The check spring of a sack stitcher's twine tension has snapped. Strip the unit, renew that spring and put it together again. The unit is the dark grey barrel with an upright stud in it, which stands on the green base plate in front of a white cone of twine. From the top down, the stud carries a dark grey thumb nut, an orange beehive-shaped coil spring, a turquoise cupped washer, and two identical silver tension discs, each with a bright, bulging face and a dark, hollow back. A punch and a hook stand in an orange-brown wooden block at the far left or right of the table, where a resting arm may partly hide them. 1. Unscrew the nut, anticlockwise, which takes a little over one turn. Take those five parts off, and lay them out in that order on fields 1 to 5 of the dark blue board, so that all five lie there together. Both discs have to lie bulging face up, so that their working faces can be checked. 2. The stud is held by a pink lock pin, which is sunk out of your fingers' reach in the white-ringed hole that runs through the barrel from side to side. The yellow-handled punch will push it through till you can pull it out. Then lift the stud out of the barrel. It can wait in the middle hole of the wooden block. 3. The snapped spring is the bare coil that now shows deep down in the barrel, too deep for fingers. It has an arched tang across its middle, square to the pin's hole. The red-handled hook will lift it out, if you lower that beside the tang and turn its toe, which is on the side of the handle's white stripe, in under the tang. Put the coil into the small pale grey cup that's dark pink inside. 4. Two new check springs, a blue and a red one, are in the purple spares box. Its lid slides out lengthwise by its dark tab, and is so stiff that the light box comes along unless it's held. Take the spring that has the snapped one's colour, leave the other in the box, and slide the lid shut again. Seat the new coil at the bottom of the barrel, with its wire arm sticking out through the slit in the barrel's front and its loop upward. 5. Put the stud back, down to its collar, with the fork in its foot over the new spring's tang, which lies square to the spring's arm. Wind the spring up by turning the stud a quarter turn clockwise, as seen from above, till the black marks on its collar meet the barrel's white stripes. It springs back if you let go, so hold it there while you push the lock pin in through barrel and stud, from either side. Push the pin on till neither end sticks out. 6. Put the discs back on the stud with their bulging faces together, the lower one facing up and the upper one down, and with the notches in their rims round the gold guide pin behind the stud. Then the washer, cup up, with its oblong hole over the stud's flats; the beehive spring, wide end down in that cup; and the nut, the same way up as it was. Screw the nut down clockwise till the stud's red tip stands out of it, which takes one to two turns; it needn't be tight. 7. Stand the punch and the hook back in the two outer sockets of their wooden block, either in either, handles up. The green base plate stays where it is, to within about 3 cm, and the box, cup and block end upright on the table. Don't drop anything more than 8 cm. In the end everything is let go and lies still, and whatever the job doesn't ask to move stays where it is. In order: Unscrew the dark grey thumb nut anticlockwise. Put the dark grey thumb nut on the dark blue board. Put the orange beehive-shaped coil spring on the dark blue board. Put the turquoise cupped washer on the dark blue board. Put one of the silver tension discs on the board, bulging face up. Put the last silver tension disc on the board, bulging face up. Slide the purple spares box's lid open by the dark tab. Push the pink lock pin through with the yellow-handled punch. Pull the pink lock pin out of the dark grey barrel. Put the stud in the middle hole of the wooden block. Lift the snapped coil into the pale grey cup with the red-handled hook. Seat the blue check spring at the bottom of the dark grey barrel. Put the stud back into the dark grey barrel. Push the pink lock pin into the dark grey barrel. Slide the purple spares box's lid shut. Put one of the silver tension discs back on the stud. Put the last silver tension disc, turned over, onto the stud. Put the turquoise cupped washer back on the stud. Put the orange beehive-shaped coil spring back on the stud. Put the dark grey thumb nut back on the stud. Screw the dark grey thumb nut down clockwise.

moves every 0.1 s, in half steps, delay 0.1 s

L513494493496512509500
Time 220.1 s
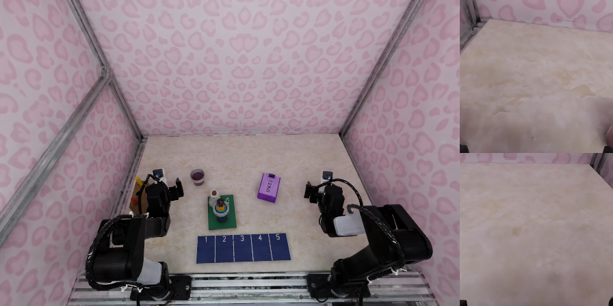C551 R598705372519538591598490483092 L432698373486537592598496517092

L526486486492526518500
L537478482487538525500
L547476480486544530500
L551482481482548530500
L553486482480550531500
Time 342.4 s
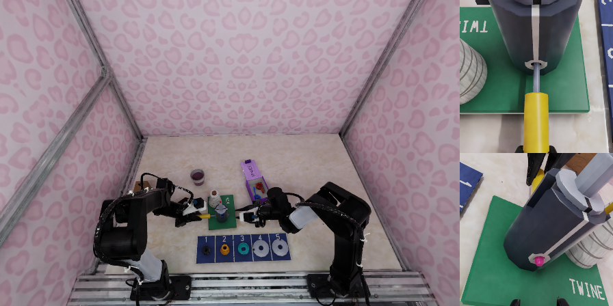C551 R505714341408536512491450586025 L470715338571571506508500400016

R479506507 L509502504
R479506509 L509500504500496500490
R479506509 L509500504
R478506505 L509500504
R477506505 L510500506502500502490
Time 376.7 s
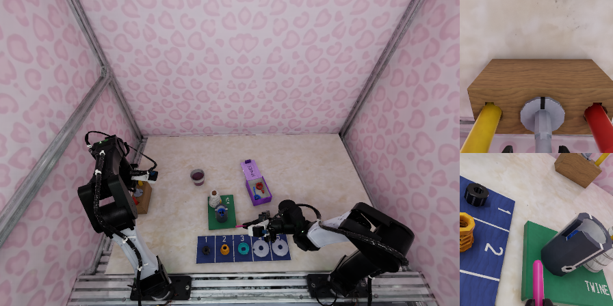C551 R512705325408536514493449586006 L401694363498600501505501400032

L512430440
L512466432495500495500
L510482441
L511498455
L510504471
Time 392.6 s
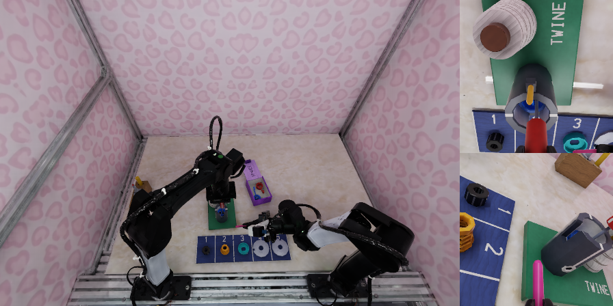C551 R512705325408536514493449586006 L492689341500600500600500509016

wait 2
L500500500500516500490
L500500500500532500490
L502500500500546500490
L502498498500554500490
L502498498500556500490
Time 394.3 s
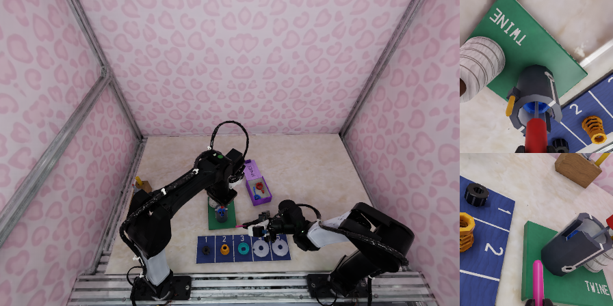C551 R512705325408536514493449586006 L492689341500600500573500431015

L500498498500560502490
L500498498500560502490
L500498498500560502490
L499498496500560502490
L499498496500560502490
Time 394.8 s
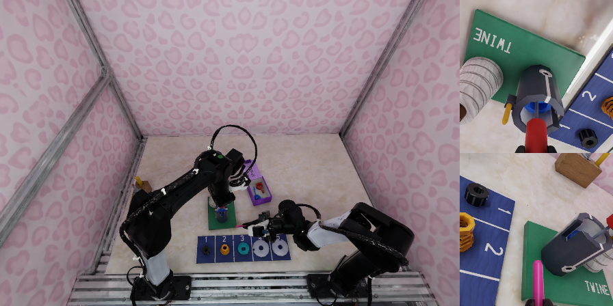C551 R512705325408536514493449586006 L492689341500600500544500410015

L499498496500560502490
L499498496500560502490
L499500496500544502490
L499500496500528502490
L499492494498514502490
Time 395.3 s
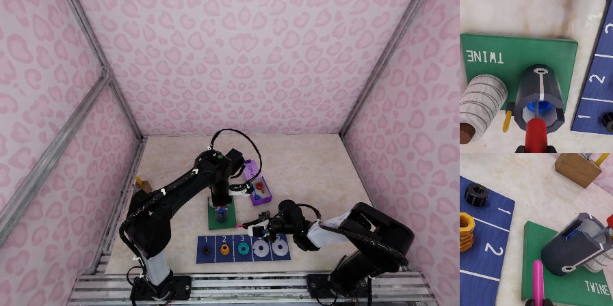C551 R512705325408536514493449586006 L492689341500600500513500401015

L499482494498508502490
L499470494
L499458496
L499454496
L497456495
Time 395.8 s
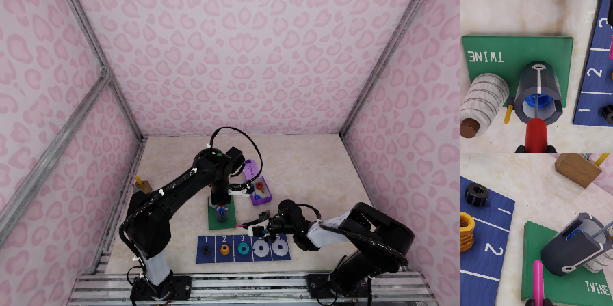C551 R512705325408536514493449586006 L492685340500600501510500400015

L496456493
L496456493
L499454496
L502454498498500502490
L502472498
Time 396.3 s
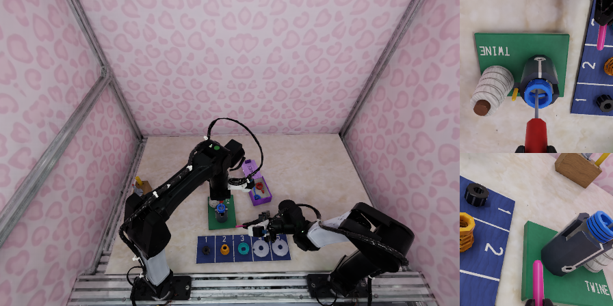C551 R512705325408536514493449586006 L492676341502600502510502400015

L499494496495500505490
L499508494493500506490
L502510498493500506490
L502510500495500505490
L504510501495500505490
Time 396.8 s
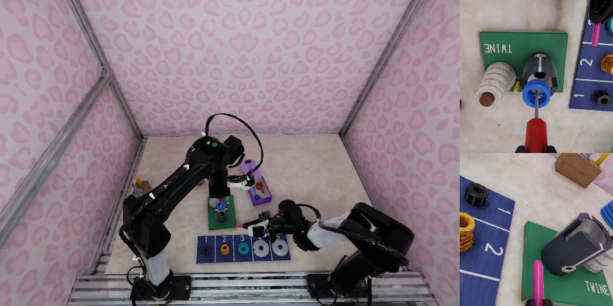C551 R512705325408536514493449586006 L492673340501600502510502400015

L504506501
L504502501
hold
hold
hold
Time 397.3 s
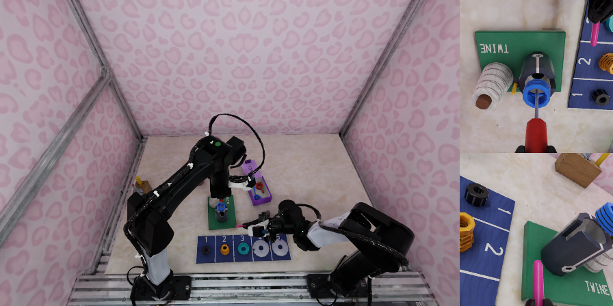C551 R512705325408536514493449586006 L492674340500600500509500400015

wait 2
L496484501505500495490
L490466500512500491490
L482446512519500486490
L478428521527500482490
L472424539529500481490
L468430550529502483490
L459462564521502491490
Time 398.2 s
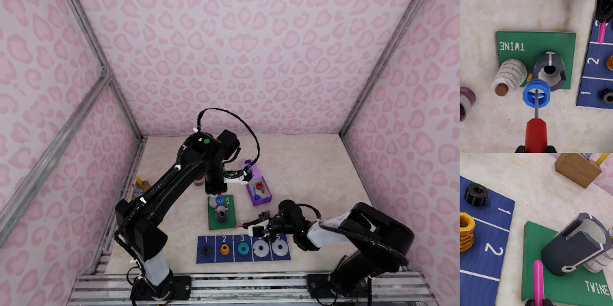C551 R512705325408536514493449586006 L489664344507599511511511401016

L454488569512504497490
L463500563508506500490
L466514569505506503490
L467524573503508503490
L468520568504506501490
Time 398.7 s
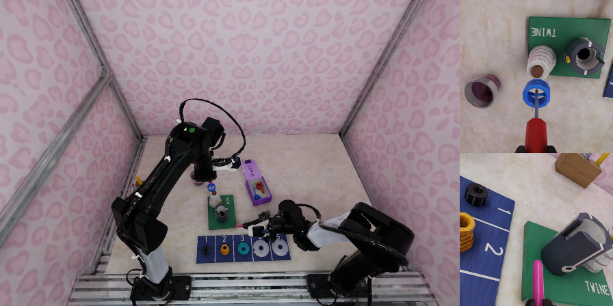C551 R512705325408536514493449586006 L481664354506599514512513402016

L464522571504506501490
L465522573504506501490
L470520568504506501490
L466526571504506501490
L464528571502506502490
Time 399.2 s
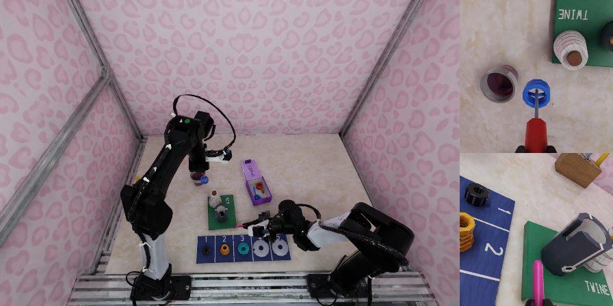C551 R512705325408536514493449586006 L473670367503599512511511401016

L467522564504506501490
L468526562502504500490
L470528551
L474524549502504500490
L478520540
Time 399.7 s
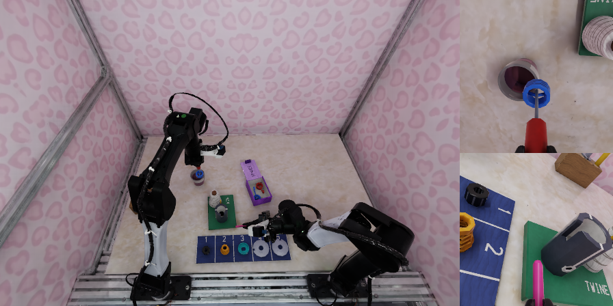C551 R512705325408536514493449586006 L466676378502599511511511401016

L485518534502504500490
L487516527
L487516525
L487514525500502498490
L487514525
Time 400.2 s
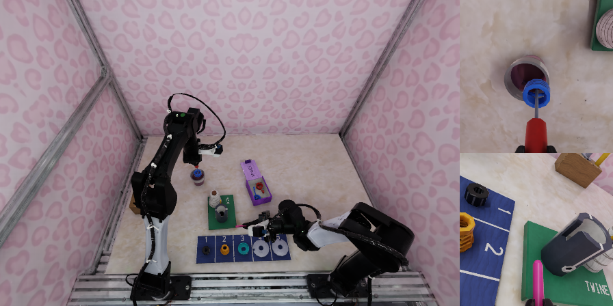C551 R512705325408536514493449586006 L465679381501599510510510401016

L487514523
L487516517
L489512517
L493508514
L496506509
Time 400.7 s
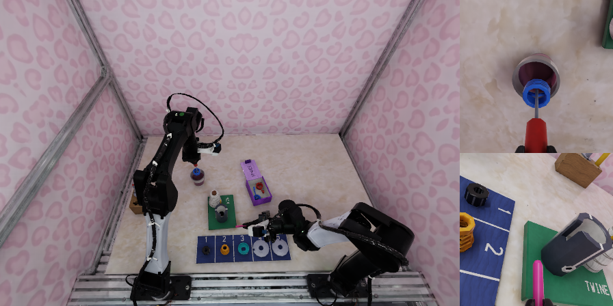C551 R512705325408536514493449586006 L463681384501600510510510401016

L496504509
L496504509
L495504507
L497504507
L501504506
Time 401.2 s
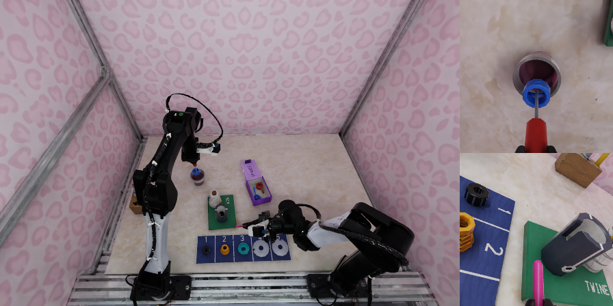C551 R512705325408536514493449586006 L462681385501599510510510401016

L505504503
L504504501
L502502500
L502502500
hold
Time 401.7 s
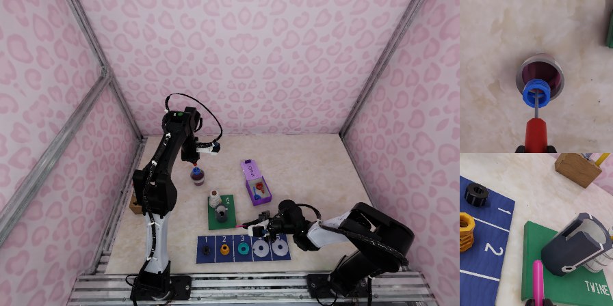C551 R512705325408536514493449586006 L462681385502599511510510401016

hold
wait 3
L500510500497500503490
L502520502493500504490
L503532505491500504490
L504538507491502504490
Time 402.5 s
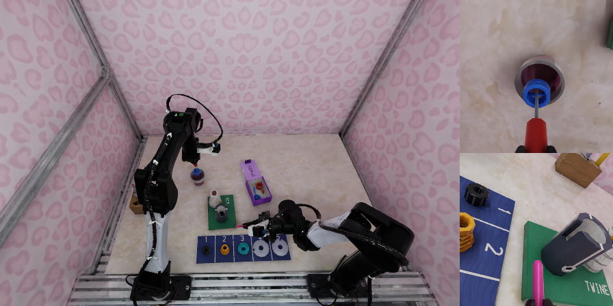C551 R512705325408536514493449586006 L462684386502600509509508401016

L501538504491500504490
L501536504491500504490
L503534505493500504490
L504536507495502503490
L501534506
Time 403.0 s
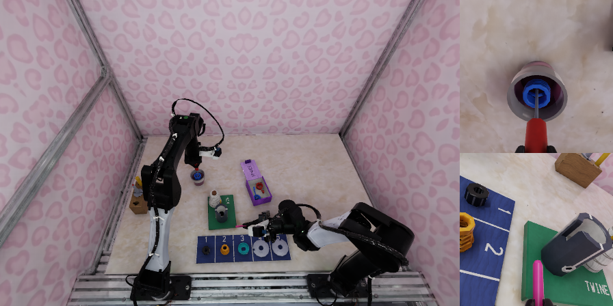C551 R512705325408536514493449586006 L463694387500600501509500400016

L501534506
L501532504
L502526502
L503516503
L502514500500500502490
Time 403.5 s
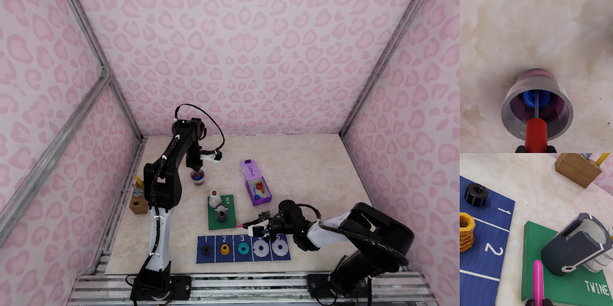C551 R512705325408536514493449586006 L463701388500600499509499400016

hold
hold
L500498500502464502490
L500498500502430502490
L500498500502400502490
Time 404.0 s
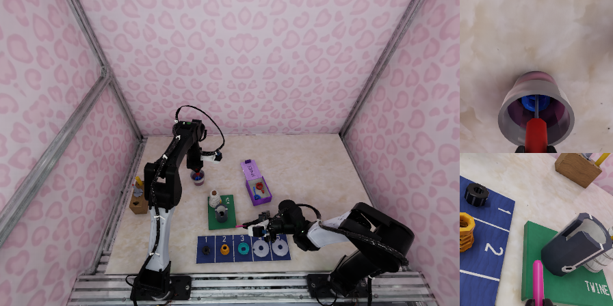C551 R512705325408536514493449586006 L463701388500600499521499402016

L500498498502384502490
L498498498500374500490
L497498497500370500490
L497498497500368500490
L499498496500368500490
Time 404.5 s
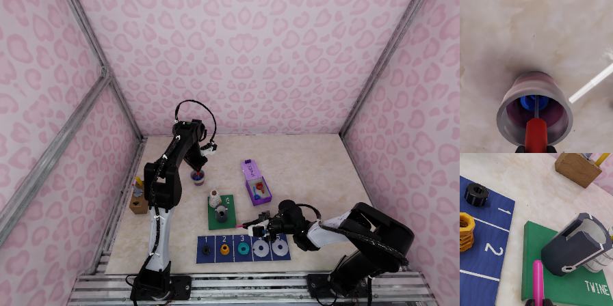C551 R512705325408536514493449586006 L463701388500600499580499440015

L499498496500368500490
L499498496500368500490
L499498496500366500490
L499498496500366500490
L499498496500366500490
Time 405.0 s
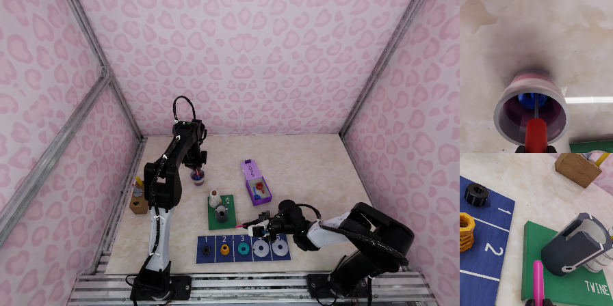C551 R512705325408536514493449586006 L463701388500600499600500506015

L497498497500366500490
L497498497500432502490
L497498495500496502490
L494498499501518504490
L491498504501516504490
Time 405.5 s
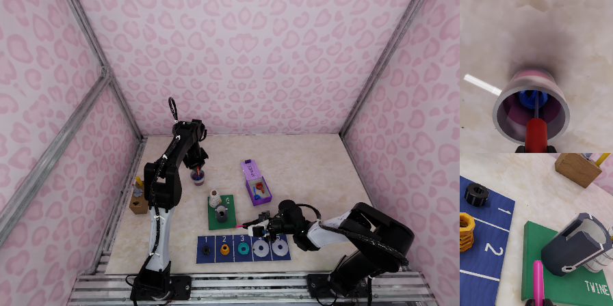C551 R512705325408536514493449586006 L463701389501600499587500550015

L492488500501508504490
L494478499499506504490
L494468499
L491464498499502504490
L489458488501502504490
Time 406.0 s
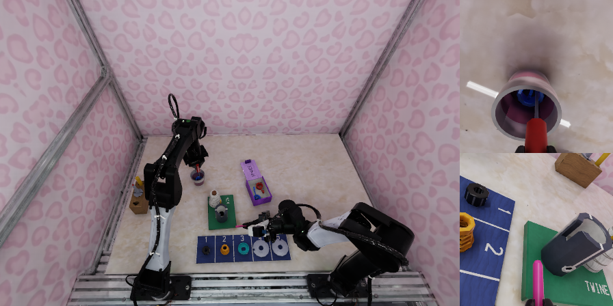C551 R512705325408536514493449586006 L463698390501600501588498547015

L488450482503502503490
L488436480507502503490
L488416484515500501490
L489418488515500501490
L490428492515500501490
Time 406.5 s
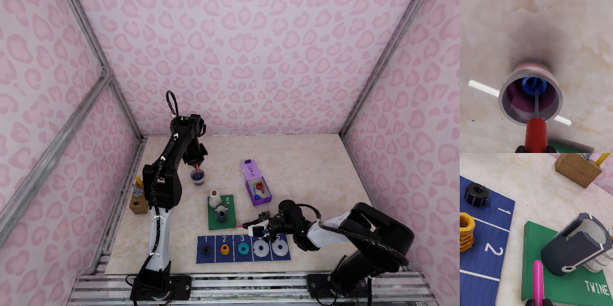C551 R512705325408536514493449586006 L463693389501600502589498546015

L490450492511500502490
L490466492505500503490
L490470492
L490470492
L490474494505500503490
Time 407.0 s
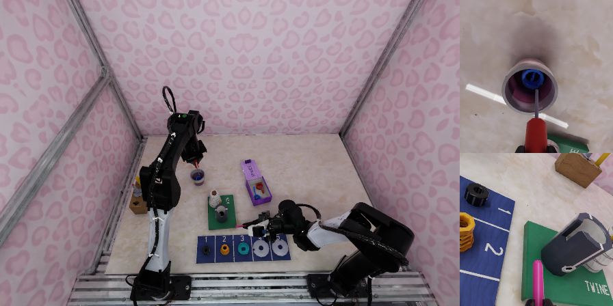C551 R512705325408536514493449586006 L463688388502600505589496546015

L493478497
L494484499
L494494501
L495502503
L497504503
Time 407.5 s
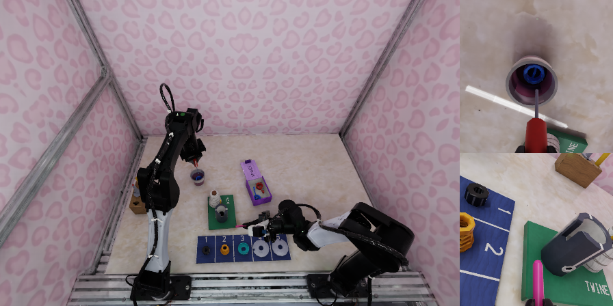C551 R512705325408536514493449586006 L462685388502600507589496546015

L498504502
L498504502
L500504502
L500504502
L500504502
L500504502
L500504502
L500504502
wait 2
L486480491504516501490
L469458480510530500490
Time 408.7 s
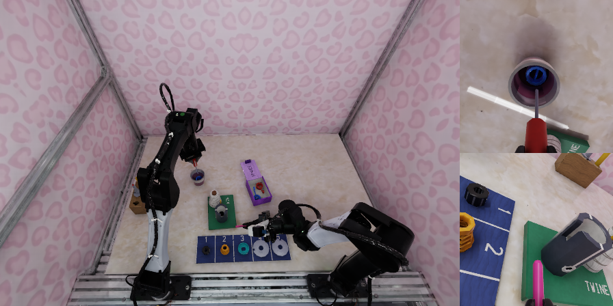C551 R512705325408536514493449586006 L462685388501600507589496545015

L454450469511542502490
L450442468515550503490
L455450471513556503490
L461468470509560504490
L461478472507560505490
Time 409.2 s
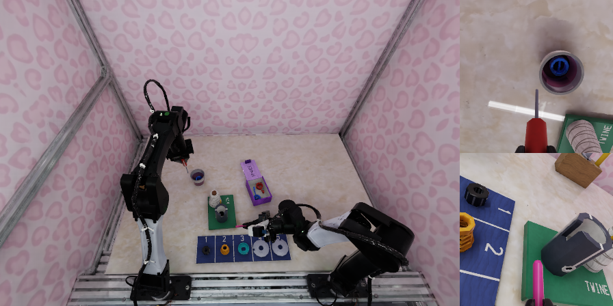C551 R512705325408536514493449586006 L451676381501599512598497519015

L461482470505560505490
L461476470508562507490
L461472470508562507490
L463472469508562507490
L463474469508562507490
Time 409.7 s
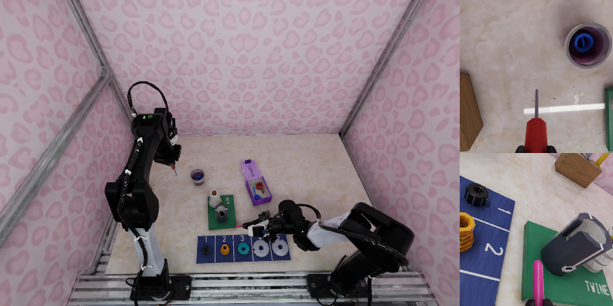C551 R512705325408536514493449586006 L440672375499599514599503486016

L462478467506562507490
L462478467506562509490
L464476467506562509490
L464478467504562509490
L464478467504562509490
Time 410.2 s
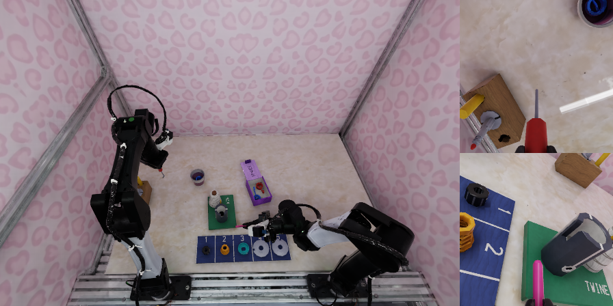C551 R512705325408536514493449586006 L430668369497599516590510457016

L464480465502562510490
L465482461500562510490
L467480460498562511490
L469480460499562513490
L467480460499562513490
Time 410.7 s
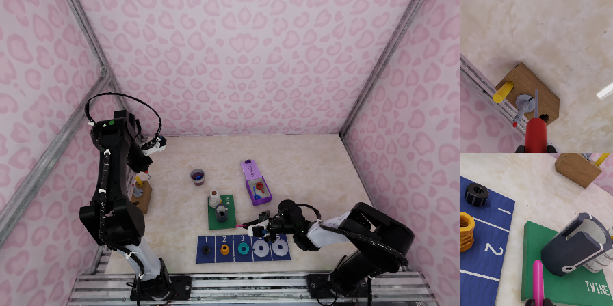C551 R512705325408536514493449586006 L419663362494598519566518427016

L467480460499560513490
L465480461497560513490
L467484462495560513490
L465486463495560515490
L468506466492558510490
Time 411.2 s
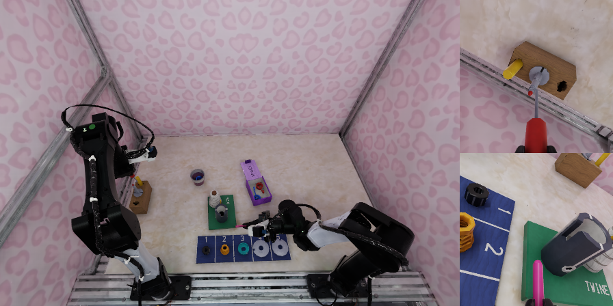C551 R512705325408536514493449586006 L409660355491598519537521410016

L473528469487554505490
L482562475479546498490
L490578484476538493490
L494570493482528492490
L496564501484520491490
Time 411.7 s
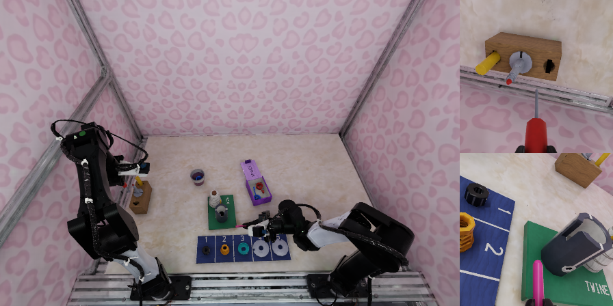C551 R512705325408536514493449586006 L404666349493599512515512402016

L497560503486516493490
L498556502488512492490
L500550500488510492490
L500542500490506492490
L502538500492506491490
